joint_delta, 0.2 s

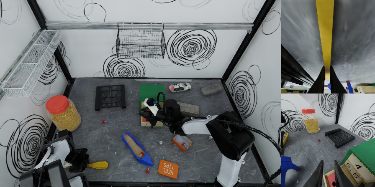R joints 33 109 51 39 -30 -9, 364 42 135, 40 87 -28, 91 -42 0, 26. L joints 23 69 25 -53 13 -67, 124 316 19, 0 -25 -97, 100 1 0, 13. Camera -117 58 861, 64 -1 -76, 0 -100 1

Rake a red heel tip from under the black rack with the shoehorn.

R500500500500500500499 L501500498500499506487
